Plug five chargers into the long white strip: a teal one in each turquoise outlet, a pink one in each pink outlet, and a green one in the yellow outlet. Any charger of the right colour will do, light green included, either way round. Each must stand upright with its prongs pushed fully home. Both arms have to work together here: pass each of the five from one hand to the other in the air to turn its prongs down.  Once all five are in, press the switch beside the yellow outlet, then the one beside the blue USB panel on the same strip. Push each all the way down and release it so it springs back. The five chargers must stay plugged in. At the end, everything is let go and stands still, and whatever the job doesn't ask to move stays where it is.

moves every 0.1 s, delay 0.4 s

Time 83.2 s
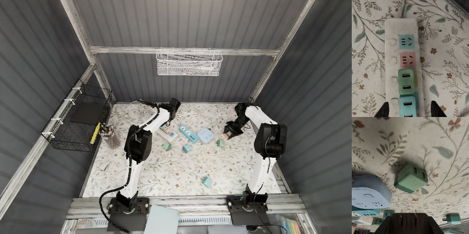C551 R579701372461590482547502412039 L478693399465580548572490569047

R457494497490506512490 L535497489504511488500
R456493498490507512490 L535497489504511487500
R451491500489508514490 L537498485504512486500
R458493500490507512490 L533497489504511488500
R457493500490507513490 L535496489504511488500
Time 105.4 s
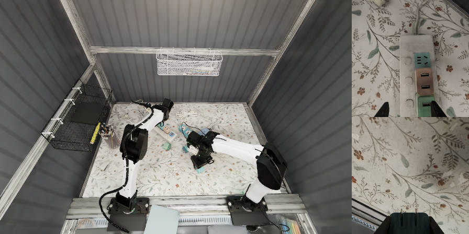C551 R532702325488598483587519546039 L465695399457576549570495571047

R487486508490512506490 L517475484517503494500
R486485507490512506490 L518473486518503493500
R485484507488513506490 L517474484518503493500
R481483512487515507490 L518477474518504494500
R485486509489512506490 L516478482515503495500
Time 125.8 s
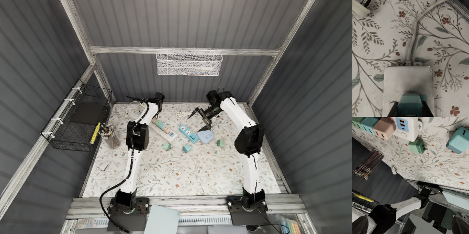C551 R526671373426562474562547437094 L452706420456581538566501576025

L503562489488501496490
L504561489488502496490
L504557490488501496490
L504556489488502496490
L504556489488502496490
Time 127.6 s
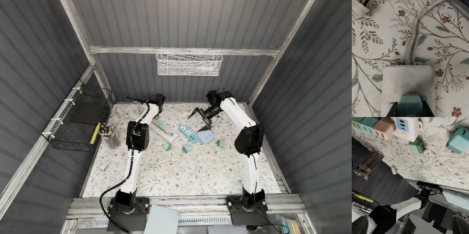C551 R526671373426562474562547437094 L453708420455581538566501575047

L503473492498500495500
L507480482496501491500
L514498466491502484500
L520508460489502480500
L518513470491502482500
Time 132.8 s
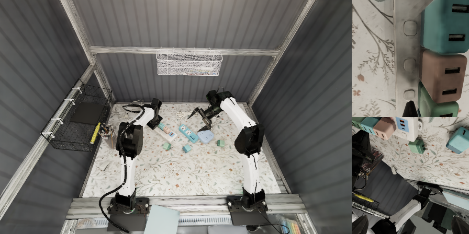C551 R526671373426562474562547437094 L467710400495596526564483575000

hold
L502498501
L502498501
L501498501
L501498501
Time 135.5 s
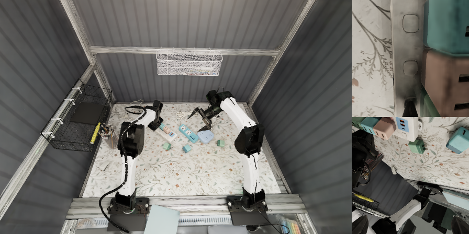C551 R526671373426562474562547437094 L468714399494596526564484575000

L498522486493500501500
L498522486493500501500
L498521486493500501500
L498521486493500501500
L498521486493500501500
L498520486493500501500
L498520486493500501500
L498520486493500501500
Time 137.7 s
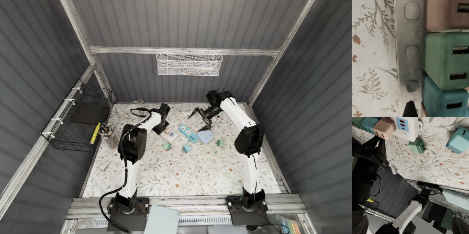C551 R526671373426562474562547437094 L480712387494597523567486573000

L508484493504497499500
L506485493504498499500
L505485493504498499500
L504485494504498499500
L505485495504498499500
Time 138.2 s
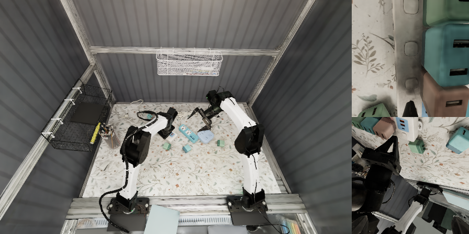C551 R526671373426562474562547437094 L487712381493597523566486574000

L506485495504499499500
L503485496504499499500
L500485498504499499500
L498484500504499499500
L498484501504499499500
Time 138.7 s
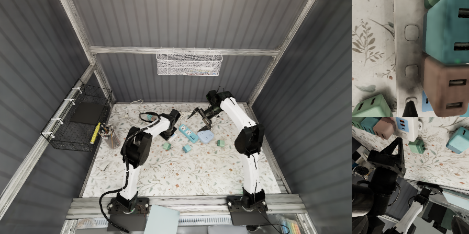C551 R526671373426562474562547437094 L490712379493597524565486575000

L498485500503499499500
L498485500503499499500
L498487500503499500500
L498492499
L498499498
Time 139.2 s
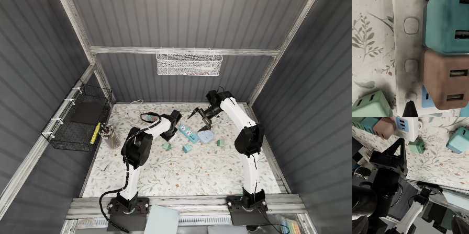C551 R526671373426562474562547437094 L491711379494597525565485575000

L498503497
L499503497
L500502498
hold
hold
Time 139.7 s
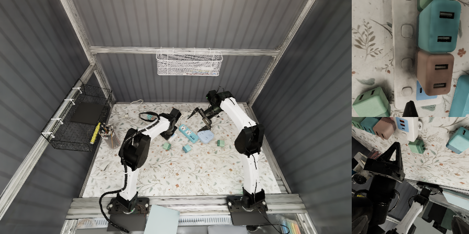C551 R526671373426562474562547437094 L490707379494596528564483575000

hold
hold
hold
L501505501
L501508502
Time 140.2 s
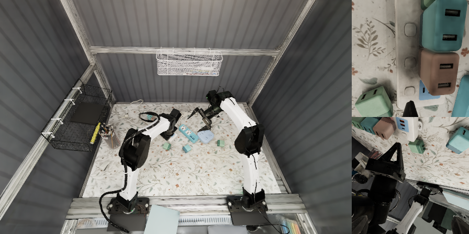C551 R526671373426562474562547437094 L490708378493596527564484575000

L501510502
L502513502499500500500
L502516503
L502517503
L502517502
L501516501
L501514501
L501513502
L501513501
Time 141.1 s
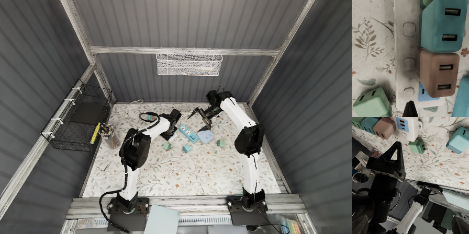C551 R526671373426562474562547437094 L491709379493596527564483575000

L501513501
L501511501
L501506500
hold
hold
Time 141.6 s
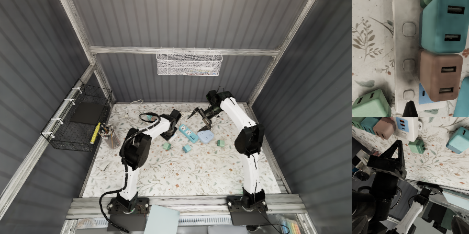C551 R526671373426562474562547437094 L491711379493596527564484575000

hold
hold
L500504499
L500508499499501500500
L500511497498501500500
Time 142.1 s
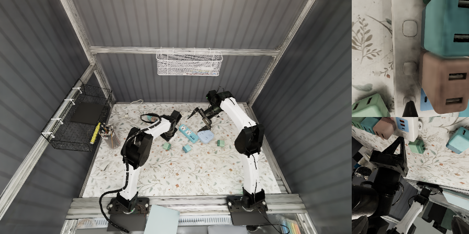C551 R526671373426562474562547437094 L491713379493596526564484575000

L500512496497501500500
L499512495496501500500
L499512494496501500500
L498514492495501501500
L498516490494501501500
L497518489493501501500
L497518489493501501500
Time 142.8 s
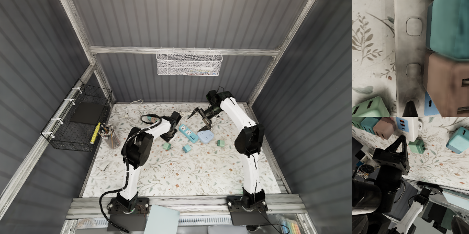C551 R526671373426562474562547437094 L490714379492596526564485575000

L497517489493501501500
L497517489493501501500
L497517489493501501500
L497517489493501501500
L497518489493501501500
L497517489493501501500
L497517489493501501500
L497517489493501501500
L497509490494501501500
L497501491495501501500
L497485493498501501500
L497469495501501501500
L494458491505502506500
L492449487510502511500
L492443487516502516500
L489445485518502520500
L483451483518500523500
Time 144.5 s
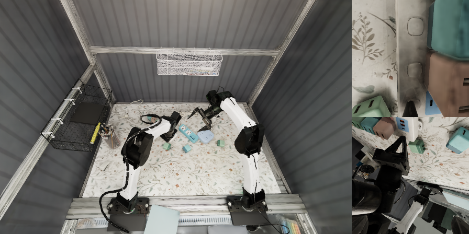C551 R526671373426562474562547437094 L490713377491597524565487575000

L479455484518499525500
L478458487517498523540
L479459489516498520540
L481467494512498514540
L483475497509498509540
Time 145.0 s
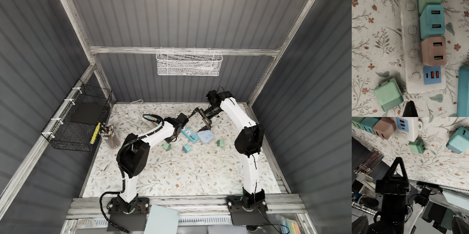C551 R526671373426562474562547437094 L490698371474587542572488568000

L486481500506498506540
L489484500504498504530
L491484500504499503513
L492484500503499502505
L493485500503499501500
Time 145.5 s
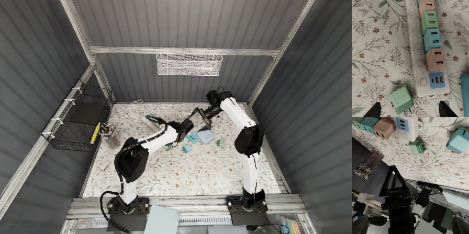C551 R526671373426562474562547437094 L487692369462577551573492567082

L495489500
L498494500
hold
hold
hold
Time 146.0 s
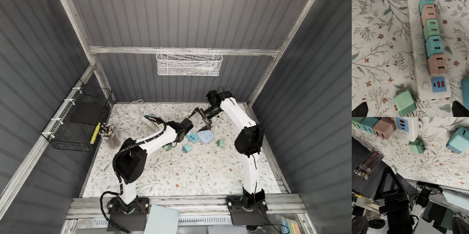C551 R526671373426562474562547437094 L485688368460575553573491568094

L502500502
L502500502
L502500502
hold
hold
L501502500
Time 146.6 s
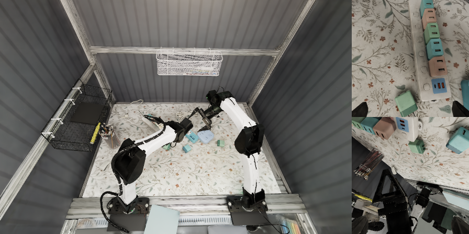C551 R526671373426562474562547437094 L485688368459574553573491568094

L501502500
L501502500
L500502500
hold
hold
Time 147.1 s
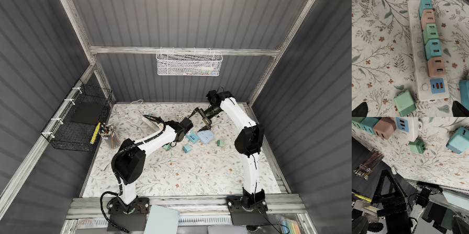C551 R526671373426562474562547437094 L485687368459574553573491568094

L501502500
L501502500
L501502500
hold
hold
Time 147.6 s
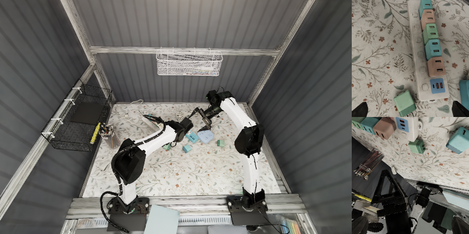C551 R526671373426562474562547437094 L485687368459574553573491568094

hold
hold
hold
hold
hold
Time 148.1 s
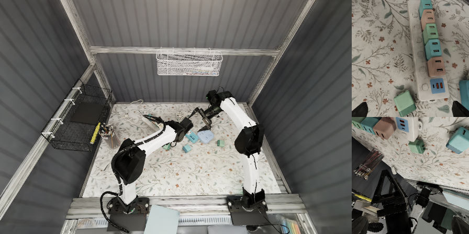C551 R526671373426562474562547437094 L485687368459574553573491568094

done
